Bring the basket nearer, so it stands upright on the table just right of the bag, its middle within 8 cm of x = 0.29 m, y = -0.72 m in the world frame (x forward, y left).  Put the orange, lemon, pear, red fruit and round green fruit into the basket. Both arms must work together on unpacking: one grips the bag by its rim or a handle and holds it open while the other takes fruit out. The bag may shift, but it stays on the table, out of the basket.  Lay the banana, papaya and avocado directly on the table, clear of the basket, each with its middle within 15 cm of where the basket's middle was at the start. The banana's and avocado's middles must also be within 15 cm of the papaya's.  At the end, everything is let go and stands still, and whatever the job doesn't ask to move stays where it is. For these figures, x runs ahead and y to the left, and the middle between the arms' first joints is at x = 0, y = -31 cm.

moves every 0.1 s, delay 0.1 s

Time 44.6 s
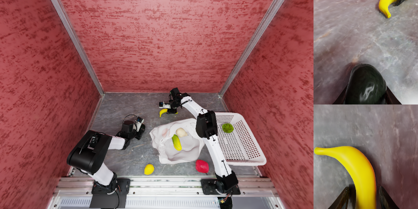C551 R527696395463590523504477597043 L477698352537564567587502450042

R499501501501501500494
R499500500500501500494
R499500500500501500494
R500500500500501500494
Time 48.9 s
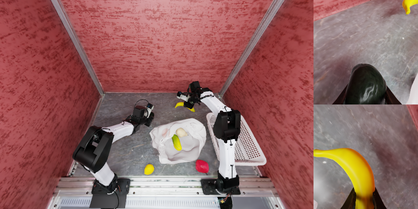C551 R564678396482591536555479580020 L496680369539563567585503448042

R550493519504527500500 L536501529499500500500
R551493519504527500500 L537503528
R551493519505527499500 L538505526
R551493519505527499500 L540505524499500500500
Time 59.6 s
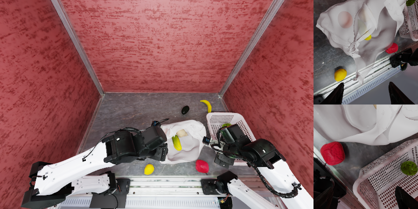C551 R585655298505595531544470585090 L509640292540588526589469467065

R477525484482499498500 L501518502500495502500
R484520487484500498500 L503504506501496501500
R487517487485500497500 L502503505501497502500
R489514487486499496500 L500505504501498503500
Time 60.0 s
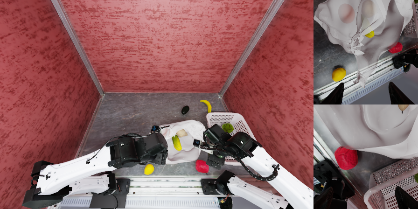C551 R578662297507598516540483590090 L509645291540588527590468470065

R489513487487498496500 L499505503501498503500
R492509488489499496500 L499505503500499503500
R493506489491499497500 L500506502500499503500
R494503490493499498500 L500505501499500503500
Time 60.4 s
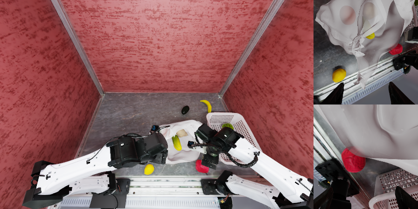C551 R573667295512599502537494593090 L509645292539588528591469471065

R494503491492499497500 L499504501
R495503490492499497500 L499502500
R495503490492499497500
R498501490493499498500 L499500498
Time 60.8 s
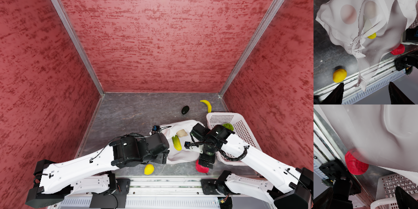C551 R571669295515599495535499594090 L510646292537588528591470472066

R500499490495499498500
R502497490497500499500
R503496490
R503496490
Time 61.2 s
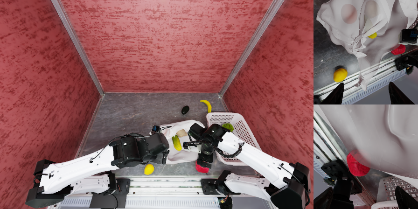C551 R570670295516598492535502594090 L509647292537589528591471472066

R503496490
R503497491
R503497494
R502498496
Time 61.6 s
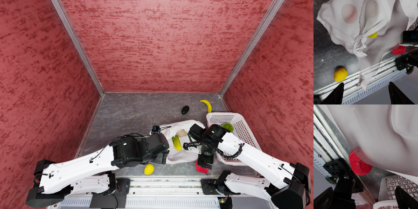C551 R570670293517598491535503594090 L509647292537589528591471472066

R501499498
hold
hold
hold
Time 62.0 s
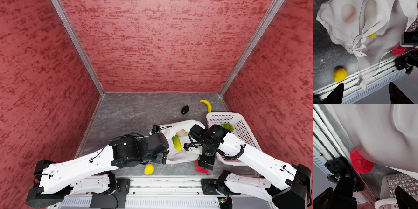C551 R570669292517598490535503594090 L509646292537589527591471472066

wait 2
L500500501
L505512505
L509523508
L509523508
L510527509
L512523510
L512523510
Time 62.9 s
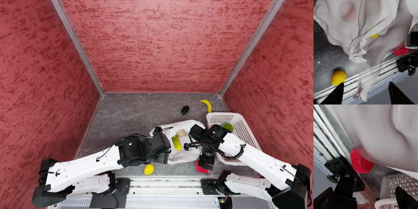C551 R570669292517598490535503594090 L512652293537589527591471472066

L509519508
L508516507
L507514507
L505516506
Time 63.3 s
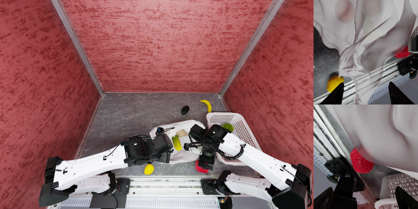C551 R570669292517598490535503594090 L514656295537589527591470471066

L504517506
L504516505
L504515506
L504516506
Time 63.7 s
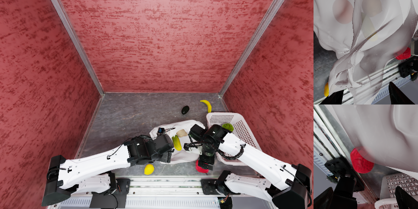C551 R570669292517598490535503594091 L516659296538589527591470471066

L502514505
L500511503
L499509502
L499508502501499501493
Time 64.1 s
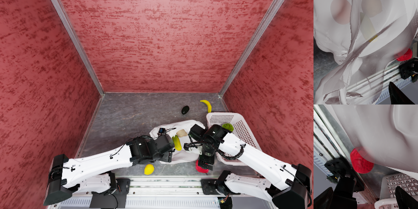C551 R570669293517598490535503594091 L517661296538589527591470471066

L498508502501499501493
L498508502500499501486
L498507502501499501486
L499504502501500501486
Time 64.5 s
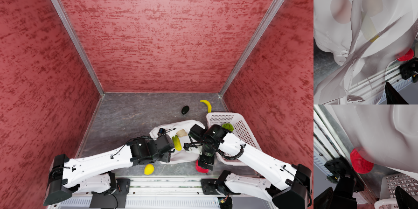C551 R570669293517598490535503594091 L517662296537589527591470471051

L499502503501499500486
L499500502501499500486
L499500502501500500486
L499500501500500501486
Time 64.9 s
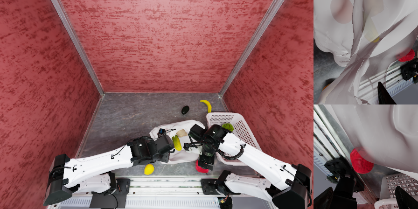C551 R570669293517598490535503594091 L517663297537589527591470472030

L499500501500500500486
L500500500500500500487
L500500500500500500490
L500500500500500500491
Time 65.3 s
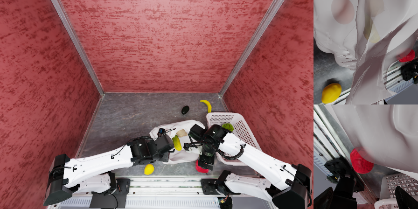C551 R570669293517598490535503594091 L517663297537589528591470472015

L500500500500500500495
L500500500500500500494
L500500500500500500494
hold
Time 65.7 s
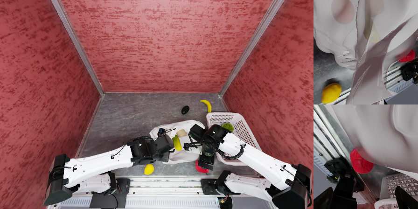C551 R570669293517598490535503594091 L517663297537589528591470472015

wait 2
L499500500
L499499501
L490498508
L481496515501499499490
L473494519501499498490
L470492517501500497490
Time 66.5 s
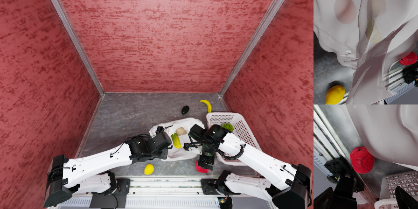C551 R570669293517598490535503594091 L513663301536588530592471474015

L474491511501502495490
L478491506501504494490
L482492501502506492490
L484491500502506491490
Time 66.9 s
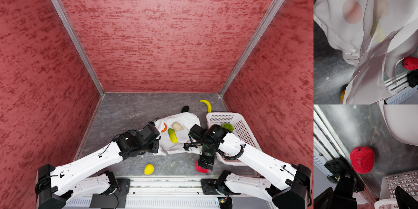C551 R570669293517598490535503594091 L504661307537587532592469476015

L486491500503506489490
L488490500504506489490
L490490498505507488490
L492490496505508487490
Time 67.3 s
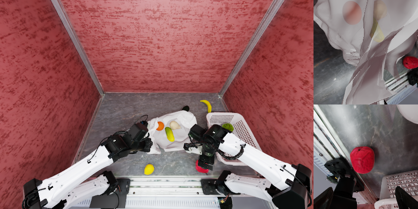C551 R570669293517598490535503594091 L497661309543583534590464474015

L495490495506509486490
L497490494506509485490
L499491493507510485490
L500490493507510485490
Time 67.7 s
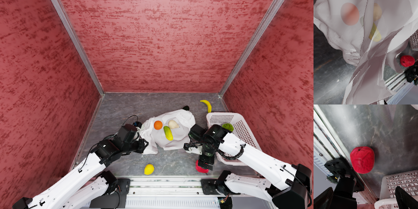C551 R570669293517598490535503594091 L491661308553576537585456470015

L501490492507510486490
L501489492508510486490
L501489491508511485490
L500490491508511485490
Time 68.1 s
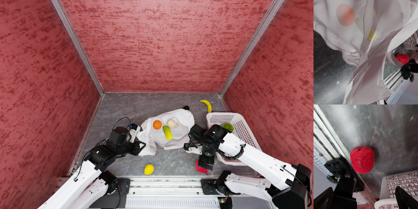C551 R570669293517598490535503594091 L487661307562569538579449465015

R501501500 L501490491509511485490
R501502500 L502490490509512485490
R501516498 L502490490510512485490
R501530496 L502490490510513485490
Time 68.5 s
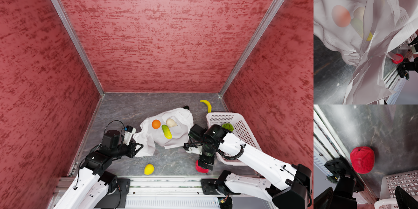C551 R570670293517598490535503594091 L484662306570560540572443460015

R502541494 L502490490510513485490
R500541496 L502489490511514486490
R498528500502501502500 L505488490510513488490
R497525502503501502500 L505488490510512489490
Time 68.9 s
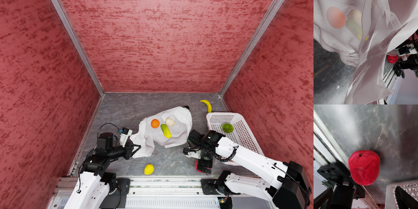C551 R572681290519597488534504594091 L481663305577550540564438454015

R498524501502501502500 L505489490510512489490
R501526499 L503490492509511490490
R501519499 L504489492508510491490
R500516500 L505489492508510492490
